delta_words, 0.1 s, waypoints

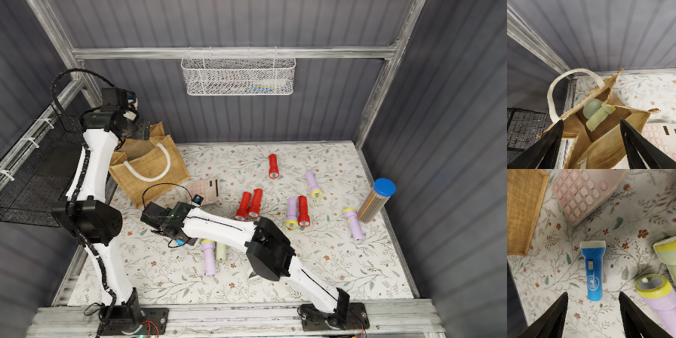R -245 784 379, -16 89 42, 89 31 -33, 63. L -427 577 658, -23 70 68, 97 23 9, 74. Camera 872, -1 77 64, 100 1 0

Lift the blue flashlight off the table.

R left 10 down 37 away 4 tipnear 1 ccw 1 tipright 1 open 1 L right 2 up 4 near 2 tipaway 0 open 1
